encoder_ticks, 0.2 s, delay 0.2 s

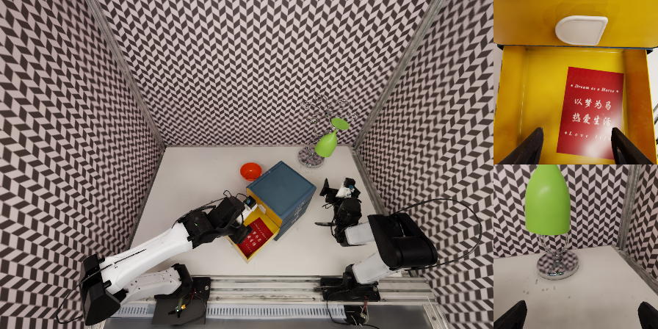R joints 4 90 13 74 14 3, 375 -323 155, 98 -18 -6, -19 -98 -3, 93. L joints -54 61 51 -43 -2 -6, 179 78 179, 37 -45 -81, -73 -68 5, 59. Camera -113 55 889, 63 2 -78, 1 -100 -2
2092,3077,2201,2893,2211,2077,93,1436,2746,2627,1557,2021,1976,59

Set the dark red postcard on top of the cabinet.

2092,3077,2201,2893,2211,2077,93,1446,2779,2565,1667,2037,1991,60
